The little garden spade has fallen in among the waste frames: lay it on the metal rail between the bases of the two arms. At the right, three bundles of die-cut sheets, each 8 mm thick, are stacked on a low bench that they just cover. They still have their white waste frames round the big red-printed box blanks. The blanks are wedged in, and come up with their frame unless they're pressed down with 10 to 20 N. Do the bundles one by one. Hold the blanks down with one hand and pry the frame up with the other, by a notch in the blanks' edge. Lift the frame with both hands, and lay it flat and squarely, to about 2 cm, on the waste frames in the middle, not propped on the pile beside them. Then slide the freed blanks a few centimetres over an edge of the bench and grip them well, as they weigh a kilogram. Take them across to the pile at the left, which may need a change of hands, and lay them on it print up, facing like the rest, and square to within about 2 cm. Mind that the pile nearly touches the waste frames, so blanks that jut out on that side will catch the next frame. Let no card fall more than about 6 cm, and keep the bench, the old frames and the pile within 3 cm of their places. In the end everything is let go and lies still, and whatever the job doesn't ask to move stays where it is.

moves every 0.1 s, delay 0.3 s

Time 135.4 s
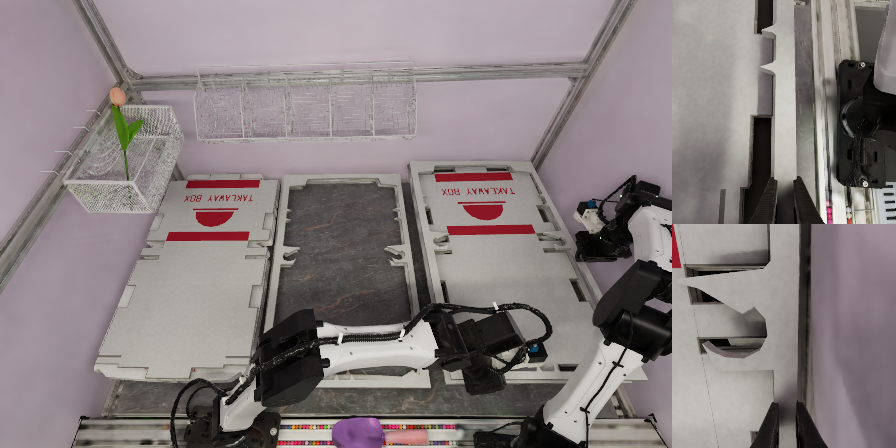C552 R650700368500598520600500499012 L577695298558581495500493400013

R497499499501500501490 L501499501502501500490
R497498500502500502490 L501500501503501500490
R496494502505500503490 L500501503506501502490
R495490505509500505490 L500502506509501503490
R494486506511499505490 L500500506511501504490
R496480506512499505490 L502498505512501504490
R494473504511499503490 L501495503510500502490
R492470503510499501490 L499494501509499501490
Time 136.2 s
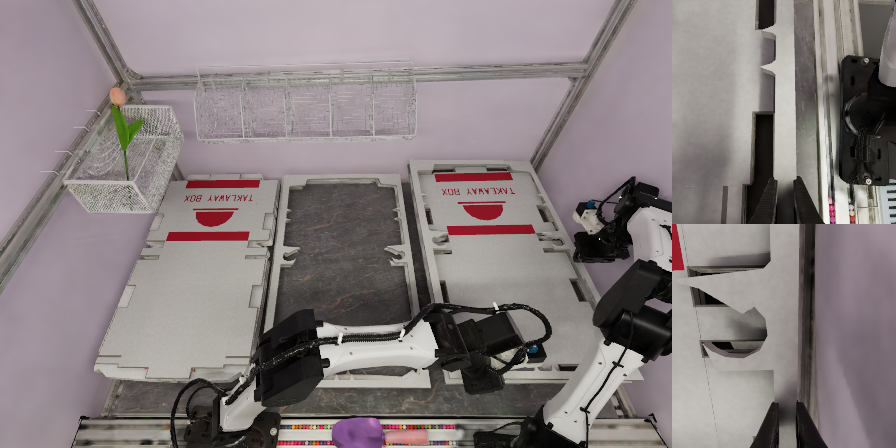C552 R650702368498598521600502499012 L576695298556583496500496400013

R477470502509499500490 L484496502508499501490
R462469501508499499490 L469496502508499501490
R466470501508499499490 L470496503508499501490
R461473505507499499490 L467498504507498502490
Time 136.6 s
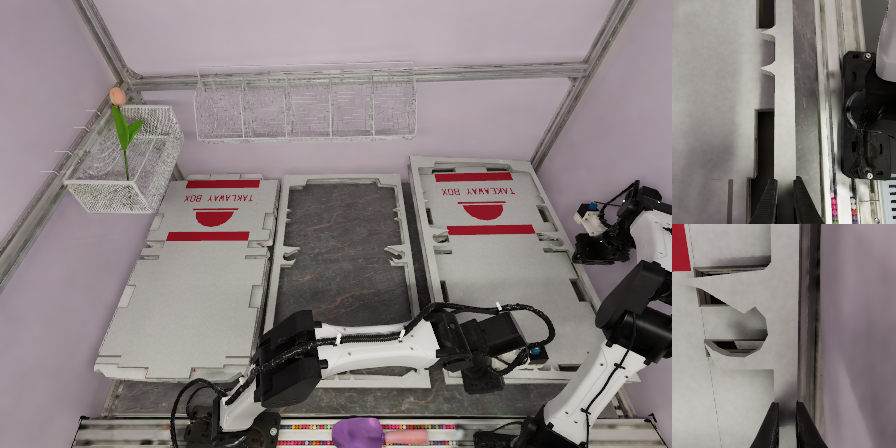C552 R649702368494597524600506499012 L575694298555584498499498400013

R462482505506499499490 L467504505506499503490
R458488504505500499490 L462508504505500504490
R455487504504500498490 L458507505505500504490
R455485503505501497490 L457507505505500504490
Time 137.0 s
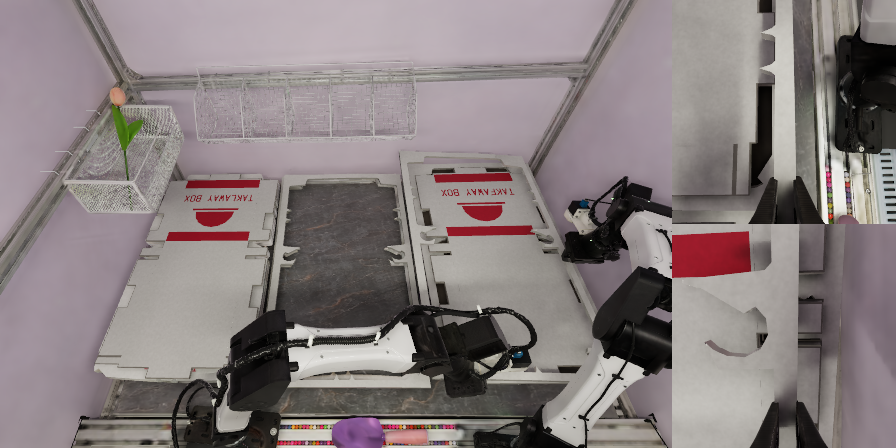C552 R639697367494596527600507499012 L565691297555584500499501400013

R458485503505501497490 L458508506505501504490
R458485502505502497490 L457509506505501505490
R459485503505502496490 L457509507505501505490
R459486502504502496490 L457510507505501506490
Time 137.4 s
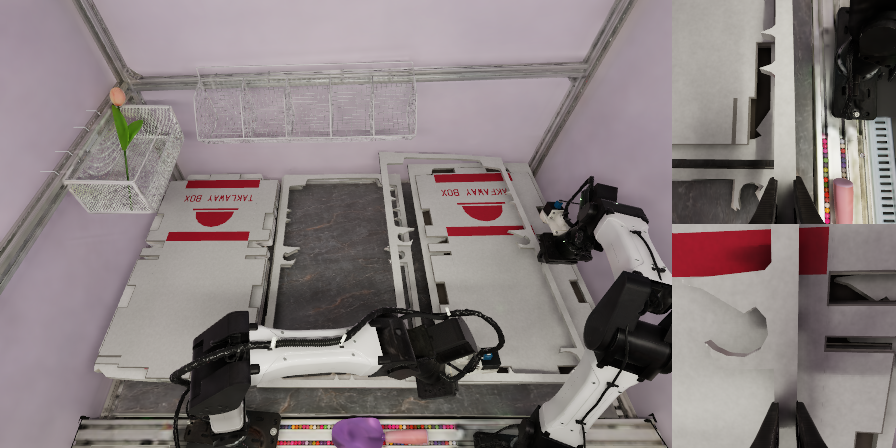C552 R624698367492596527600508501012 L551691296553585501501501400013

R458487502504502496490 L456510507504501506490
R458487501504502496490 L455510507504502507490
R459488500504502495490 L456511506504502507490
R459488500504502495490 L455511505504502507490
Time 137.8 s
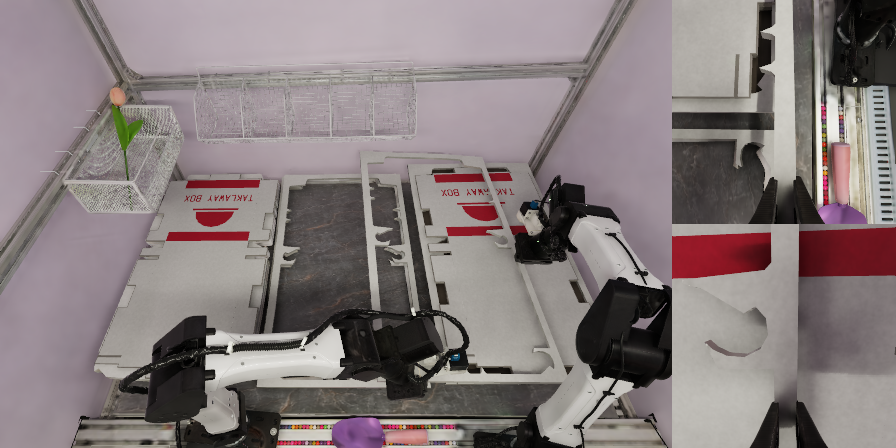C552 R610698367491596527600509501012 L538690296552585502501501400013

R458488500504502496490 L454511505504502507490
R459489499504502496490 L455511505504502507490
R458489499503502496490 L455511505504502507490
R458489499504503496490 L454511505504502508490
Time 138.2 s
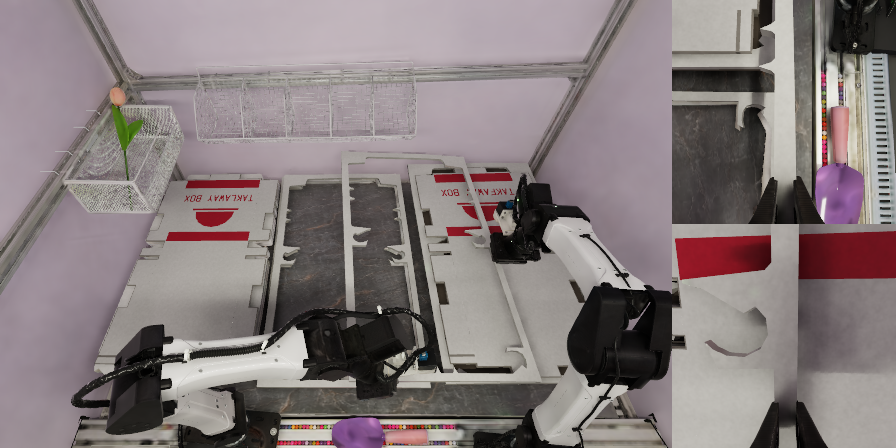C552 R597698368491596527600509501012 L525690296550586502502501400013

R459489499504503496490 L455511505504502508490
R458489500504503496490 L454511506505502508490
R458489500504502496490 L454510506505502507490
R458489502504502497490 L455510506505502507490
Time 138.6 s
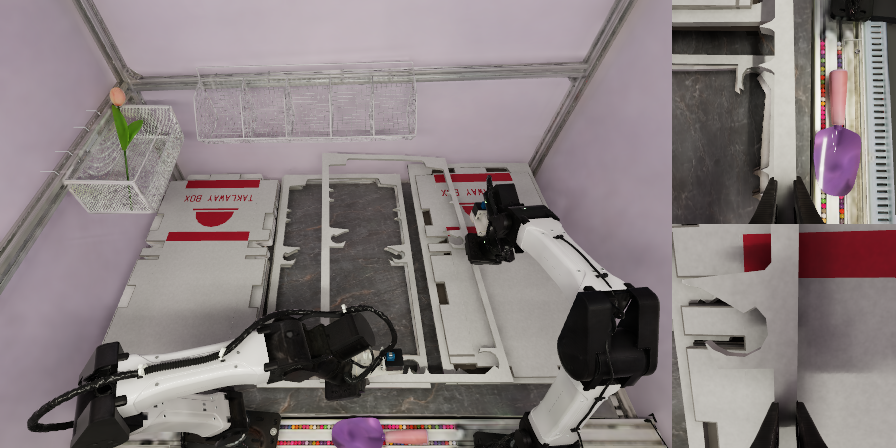C552 R581698367492596527600508501012 L509690296548588501502500400013

R457491502503502497490 L455510506504502507490
R456495502502502497490 L454511505503502507490
R457498500501502497490 L455511504502502507490
R459505499500502496490 L457518503501502506490
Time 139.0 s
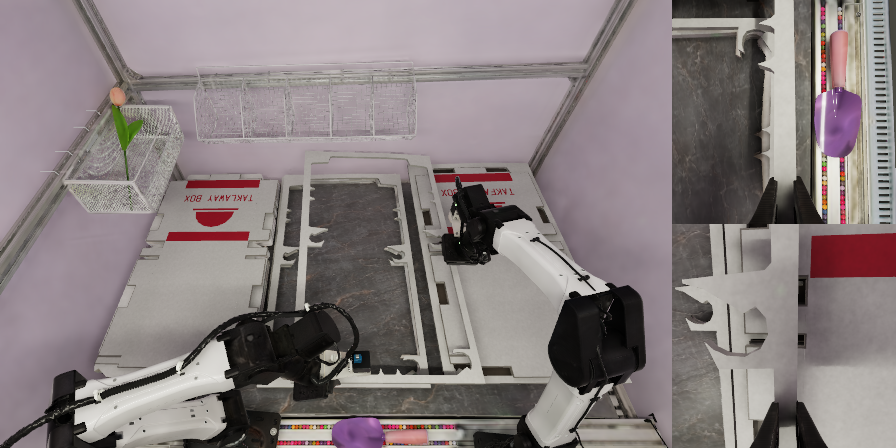C552 R568696367493595529600507501012 L495690296547588502501502400013

R461511498500502496490 L459523502501502506490
R473524498499502496490 L470535502501502505490
R485531498499502496490 L481539503501503505490
R495528498499502496490 L491536504501503505490
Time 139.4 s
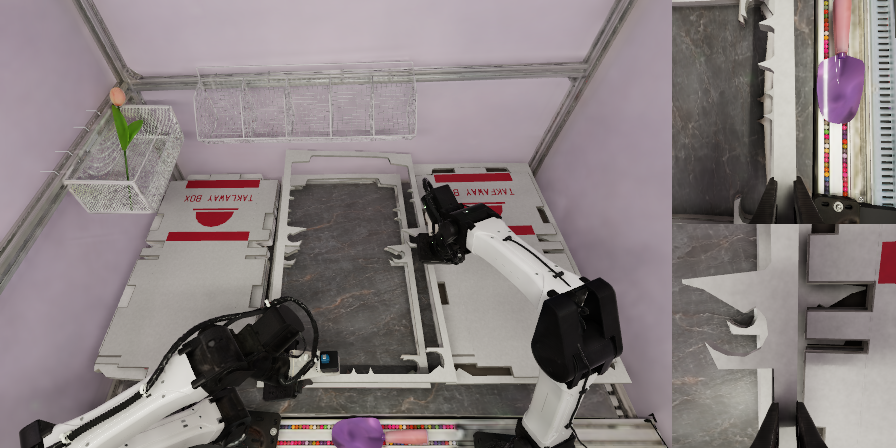C552 R555696368493595530600507501012 L483691296547588503502503400013

R499526498499503497490 L494533505501503505490
R498522500500502497490 L495528506502502504490
R498519501 L496526507502502504490
R498518501 L496523506502502504490
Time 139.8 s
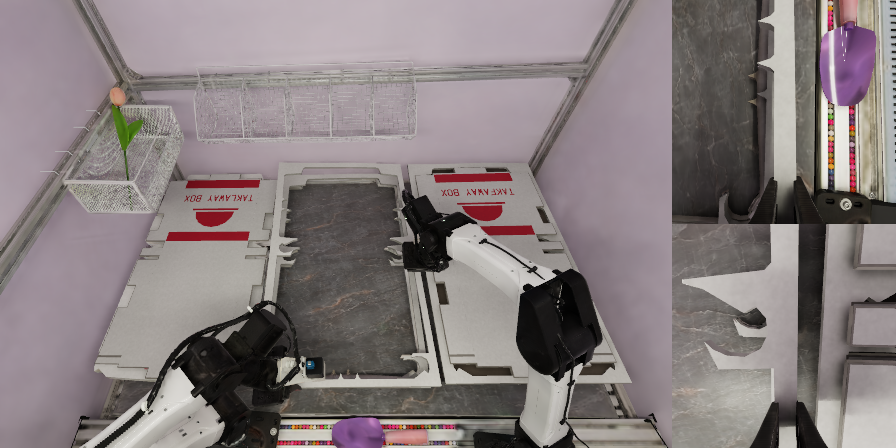C552 R548705367495596528600504501012 L477701296548588502502501400013

R498512500 L496517505502502504490
R498510501 L497515506502502504490
R498509502 L497515507502502504490
R498511502 L497516507502502504490
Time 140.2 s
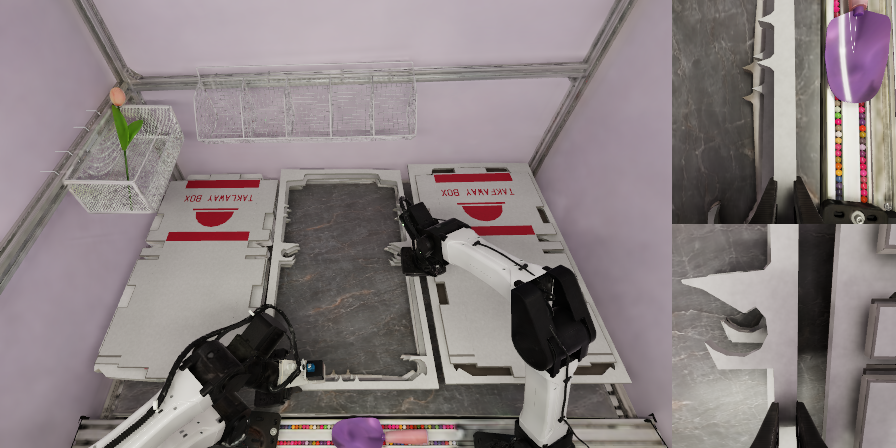C552 R548710367496596527600503501012 L476707296548588501502500400013

R499512502500501498490 L498516507501502503490
R499512502 L498515507501502503490
R500510502 L498514507501502503490
R500506502 L499511506502502503490
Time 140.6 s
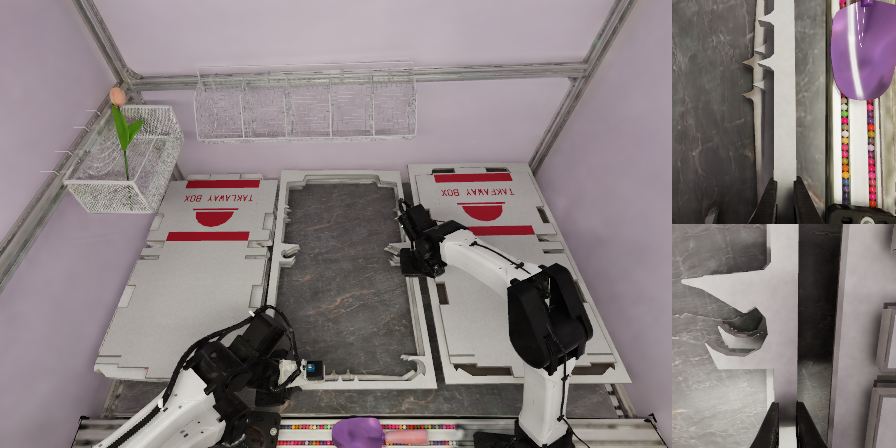C552 R548713368497596527600503501012 L476709297548588501501501400013

R500504501 L499508505502501503490
R500503501 L499507504502501503490
R500503500 L499507504502501503490
R500503500 L499507504502501503490
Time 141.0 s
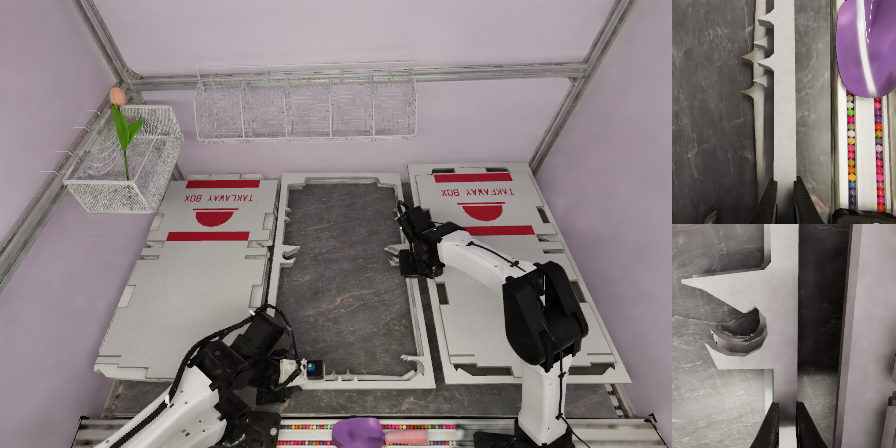C552 R548715369497596527600503501012 L476712298548588501501500400013

R500503500 L499506504502501503490
R500503500 L498505504502501503490
R499502500 L498504504
L498503503
L499501502
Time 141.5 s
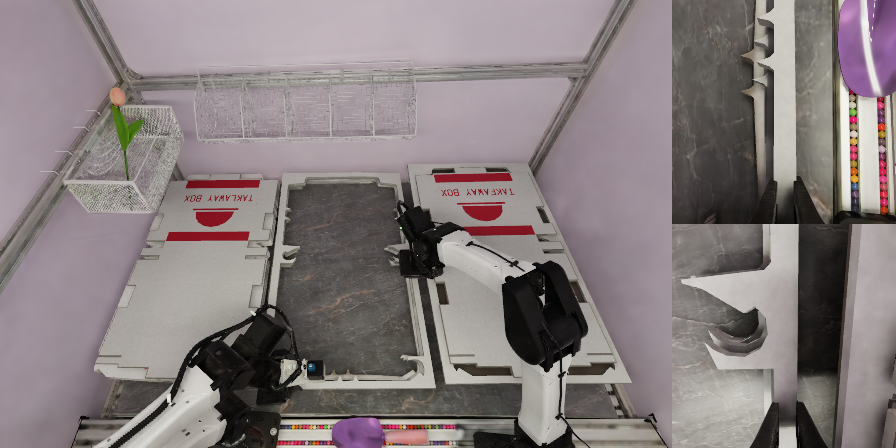C552 R548715369498596527600502501012 L476712298547588501501500400013

R499500498 L499500502
R499500498
R500501498
R500501498
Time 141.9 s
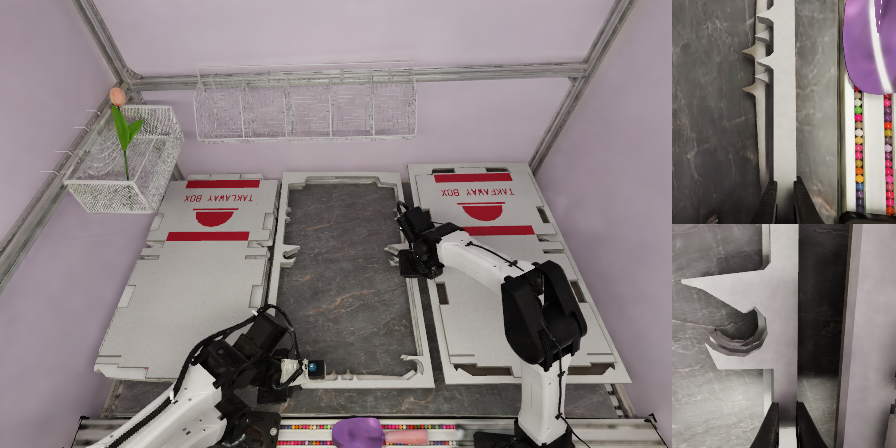C552 R548715369498596528600502500012 L476713299546589501501501400013

R500501498
R500501498
R500501498
R500501498
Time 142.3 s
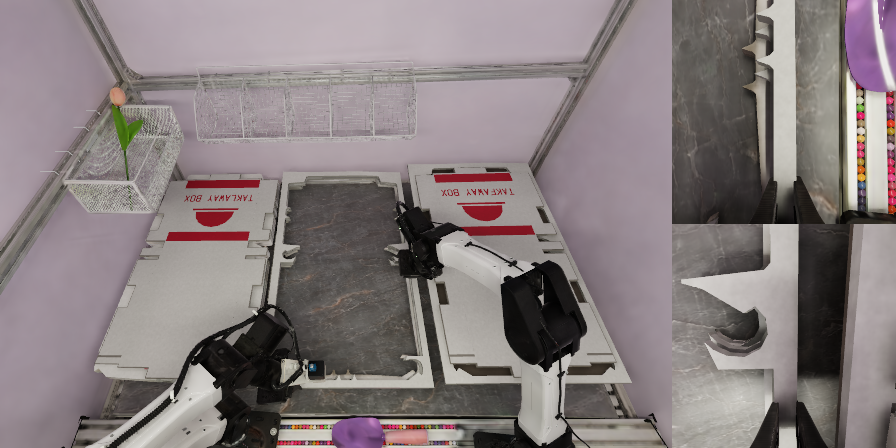C552 R548715369498596528600502500012 L475714299545589502501501400013

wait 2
L502499500
L502499500
hold
L501499501
L501499501
R500500499499500499514 L501499501500500499519
R500500500499500499513 L501499500500500499519
R500500500500500500511 L502499500499500498515
R502498508 L501500490494501498500
R502496512504502502500 L499502486492501500500
R501496512504501502500 L499502485491502500500
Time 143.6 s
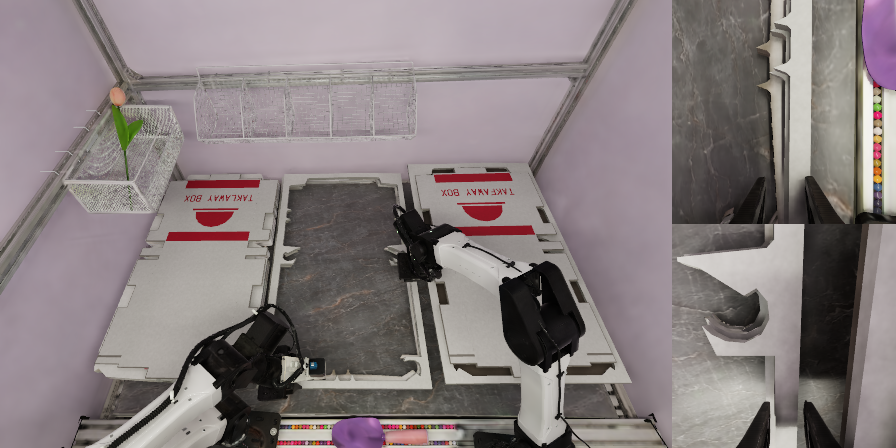C552 R548716366500597524600500501024 L475713302544589508501508400030

R500494510504501501500 L498499486492502500500
R501492509503501501500 L498496488493501500500
R501477507 L502486495495499499500
R501462506 L506478501495498497500
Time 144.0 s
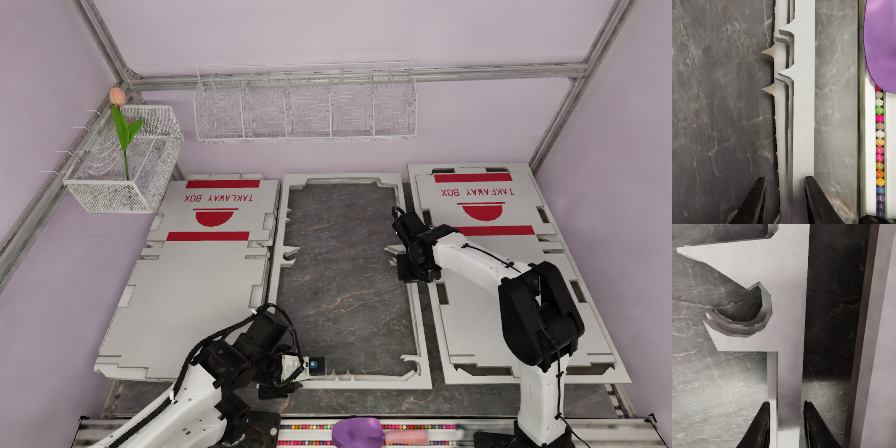C552 R547716366500597524600500501024 L476713302545589507501507400030

R509453505502504500507 L513477510492494494500
R518450500502507499507 L519480515487491491500
R519460496501507499500 L515489510488492493500
R530467495502512498506 L522491515488491490500
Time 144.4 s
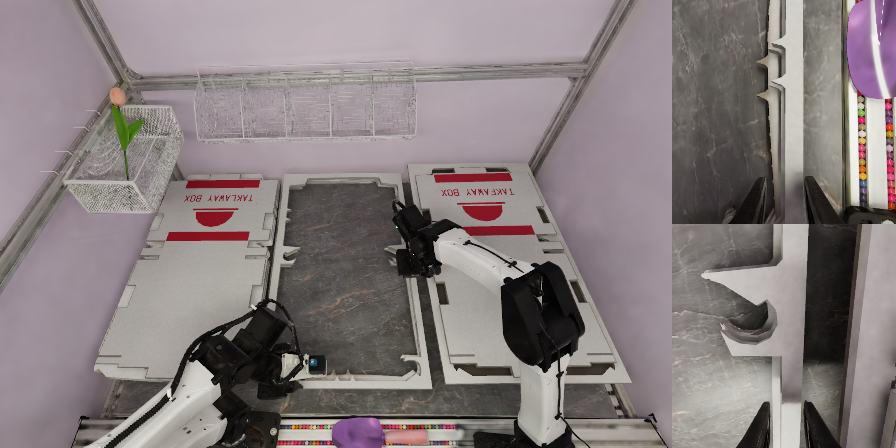C552 R547713368499597526600501501024 L476710301546589503500504400030

R539474496504517497506 L527491520488489487500
R536479498504515497500 L525490520491490488500
R542484497504518496507 L527490522491489487500
R543488496504520496506 L529489523490488485500
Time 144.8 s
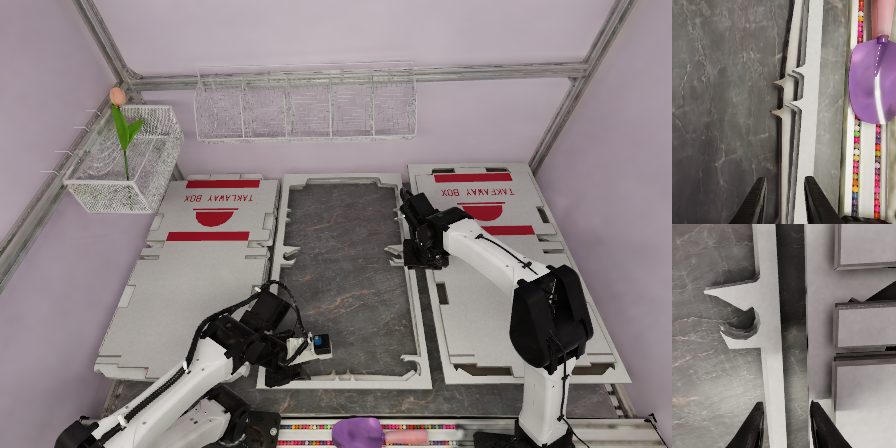C552 R551704368501597525600501493035 L481706305552586496510489401030

R539490495504518496500 L526489522491489487500
R543488497505519496506 L528489525490489486500
R545486499506520495506 L530488526489488485500
R539486499506518496500 L526489523490489487500
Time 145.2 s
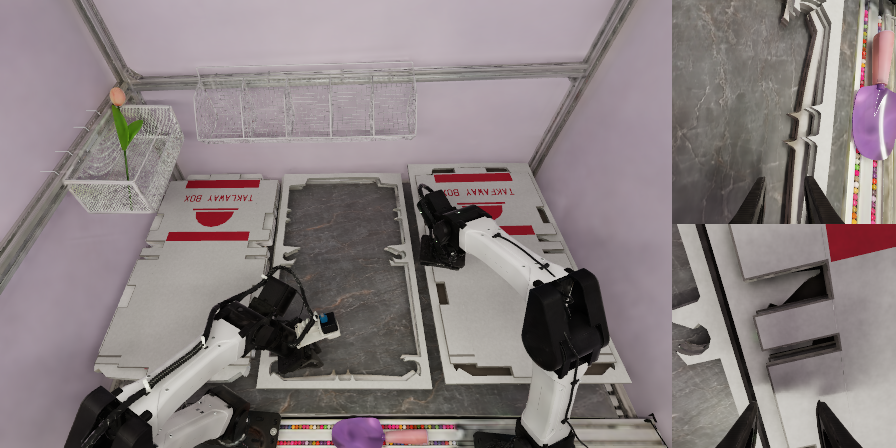C552 R561702368507596526598499478042 L487705310559580493518478404030

R542487499507520495507 L528488524489488486500
R544487499507521495507 L529487526489488485500
R539487499506518496500 L526488524490489487500
R543487499507519495506 L527487526490488486500
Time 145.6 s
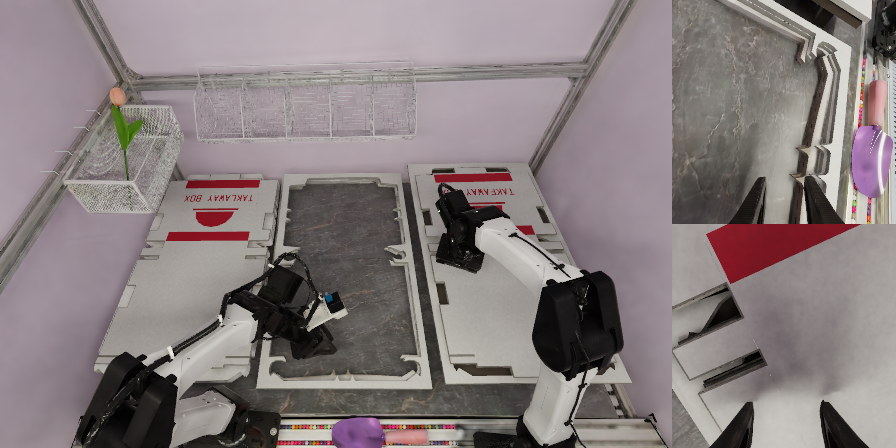C552 R573703368515596524592496460048 L494704317568573491525465410030

R544487498507520495506 L529486528489487485500
R539487497506518495500 L526487525490489487500
R542486498506519495506 L528487526489489486500
R544487498506521494506 L530485527489488485500
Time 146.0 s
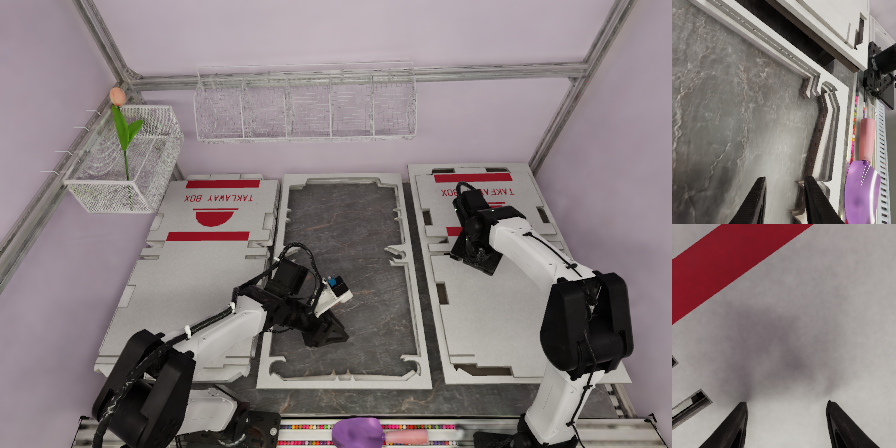C552 R586703368523595523581494442058 L502702324577563492531451419030

R539487498506518495500 L527487524491490487500
R542488498505519494506 L529486525490490486500
R544488498505520494506 L531484527490489485500
R539489498505518494500 L527485524491490487500
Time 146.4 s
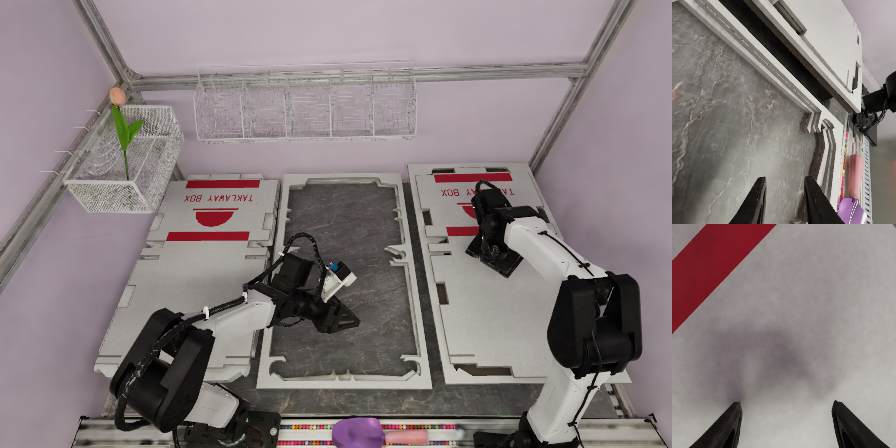C552 R596702367528594521570494429065 L508701331584554495535439428030

R542489499504520494507 L528484526491489486500
R544491500504521494506 L530482528490489485500
R539492500503518494500 L528484525492490486500
R542495496502519494506 L528484526491489486500
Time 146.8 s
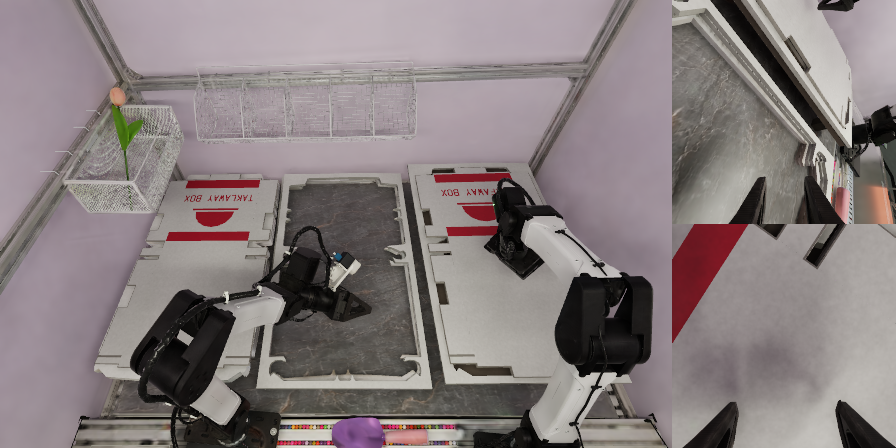C552 R609701367535592518554496416072 L515701338590544499535427442030

R543495495501520494506 L529482528491488485500
R538494497501518494500 L526483526493489487500
R542494496501519494506 L527484529492487486500
R544495494501520494506 L527483530491485485500
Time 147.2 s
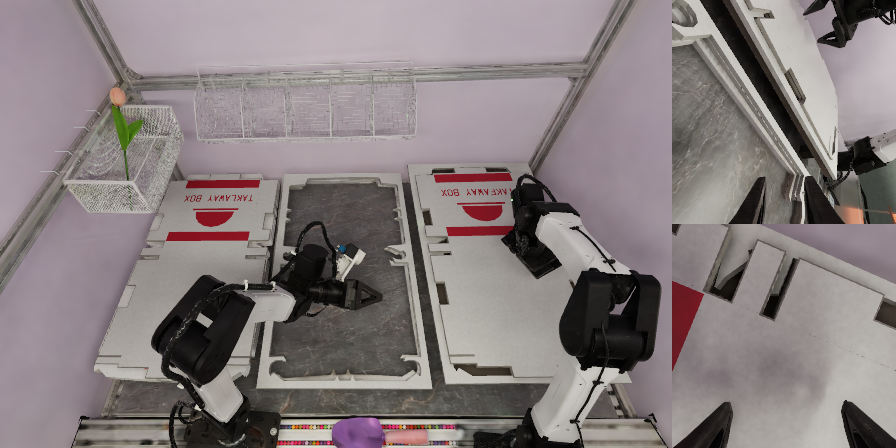C552 R620701368540590514537498407080 L523699345594534503532417455030

R538495494500518494500 L524484527492487487500
R537499493500517494500 L526484530490486486500
R534502493499516494500 L528482533489484484500
R528507494499512495500 L530489533487482483500
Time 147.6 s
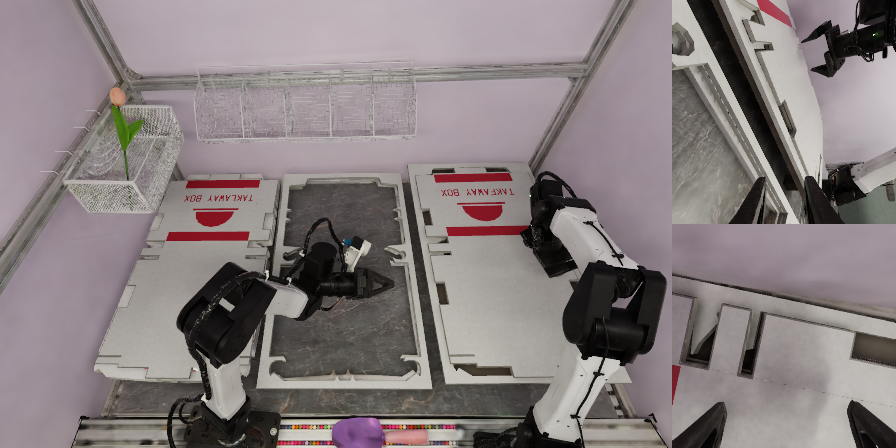C552 R632701368545589508518500402087 L530697351596525510527409468030

R522511494499509495500 L528497529486481483500
R514509494499505496500 L521507521487483484500
R508506496499503496500 L514509515490484485500
R507506496499502496500 L509509511493486486500
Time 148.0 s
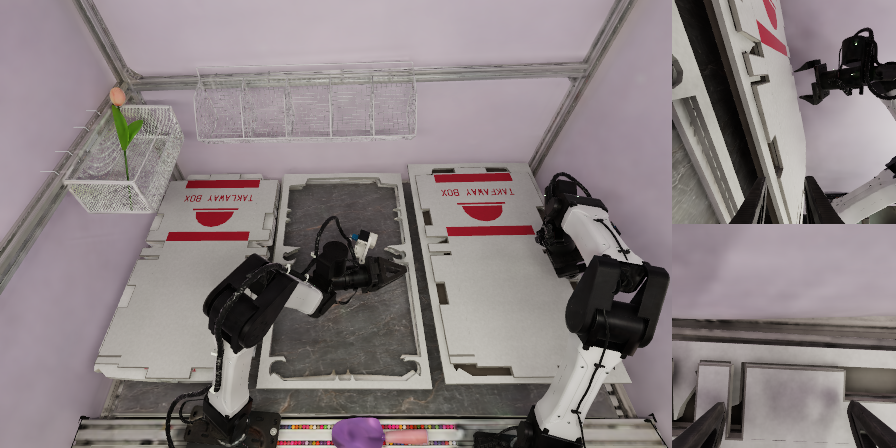C552 R641703368547588502504500400087 L539696359597515519519403483030

R506505495498502497500 L505501509496489488500
R506505494497501497500 L504498507499491490500
R506505493497501497500 L503497507500492491500
R505505493497501497500 L503499505501494493500
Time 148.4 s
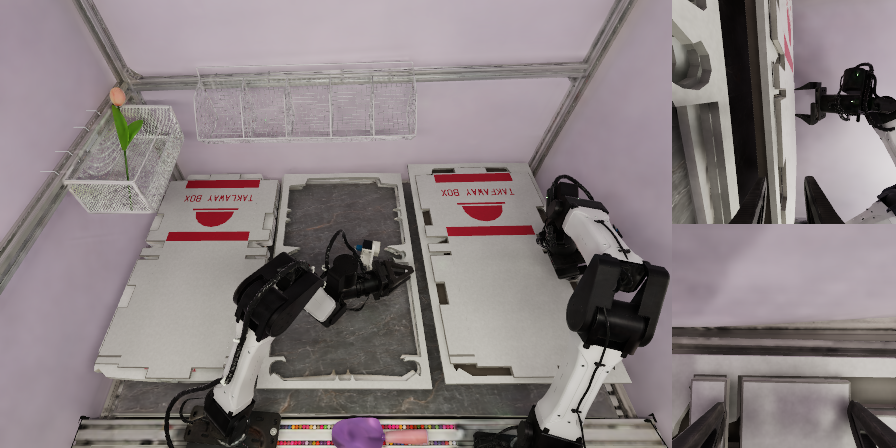C552 R643705368548588502502502400087 L544704362595510529511401498030

R505505493497501497500 L502502503500495494500
R506506493497501497500 L502503502500495495500
R506506493497501497500 L502502502500495495500
R506506493497501497500 L502502501501496495500
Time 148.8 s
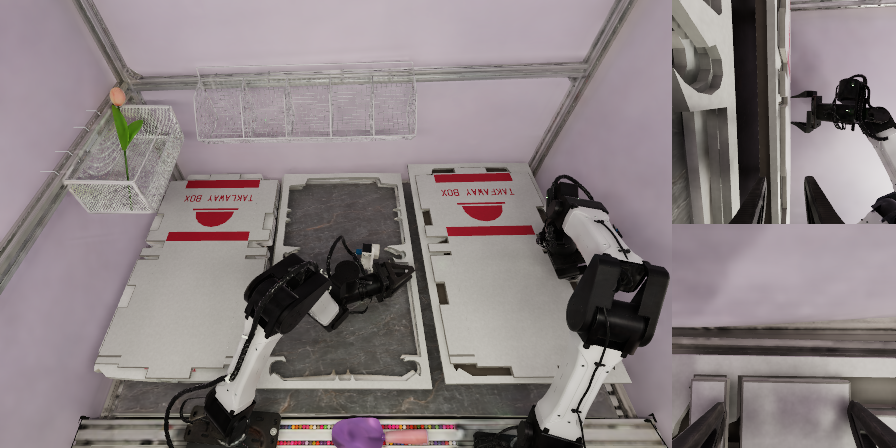C552 R643705368548588502502502400087 L545705363594506533506400500030

R506505493497502497500 L501502501501497496500
R506506493497501497500 L501500502501497496500
R506505493497501497500 L501498501502497497500
R505505493497501497500 L501497501502497497500
